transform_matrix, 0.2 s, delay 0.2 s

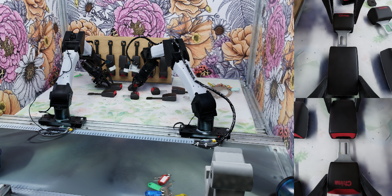R 446 79 28, 2 58 -81, 100 -5 -1, 50. L 452 219 25, -3 -77 -64, -100 4 -1, 47. Camera -1079 -254 595, 91 16 -38, 17 -99 0
right matrix: 0.043 0.999 0.023 0.446 0.814 -0.048 0.579 0.079 0.580 -0.006 -0.815 0.028; gripper: 0.050
left matrix: -0.037 -0.999 -0.026 0.452 -0.640 0.044 -0.767 0.219 0.768 -0.012 -0.641 0.025; gripper: 0.047

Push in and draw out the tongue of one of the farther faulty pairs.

right matrix: 0.133 0.986 0.105 0.432 0.778 -0.169 0.604 0.048 0.614 0.002 -0.790 0.029; gripper: 0.010
left matrix: -0.030 -0.999 -0.033 0.450 -0.616 0.045 -0.787 0.211 0.787 -0.003 -0.616 0.024; gripper: 0.003
